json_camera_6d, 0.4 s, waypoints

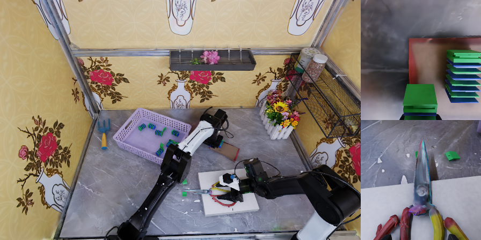R 171 312 884, -86 32 39, 3 -73 68, 50. L 161 130 1065, 13 50 86, 86 38 -35, 22. Camera 910, 0 -67 -74
{"right": {"position": [0.171, 0.312, 0.884], "rotation": [-0.502, -0.597, -0.626, 0.027, -0.735, 0.678], "gripper": 0.050}, "left": {"position": [0.161, 0.130, 1.065], "rotation": [0.499, -0.781, 0.377, 0.857, 0.380, -0.347], "gripper": 0.022}}

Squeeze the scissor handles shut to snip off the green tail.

{"right": {"position": [0.171, 0.312, 0.884], "rotation": [-0.502, -0.597, -0.626, 0.028, -0.734, 0.678], "gripper": 0.051}, "left": {"position": [0.165, 0.135, 1.072], "rotation": [0.499, -0.780, 0.378, 0.857, 0.380, -0.348], "gripper": 0.037}}
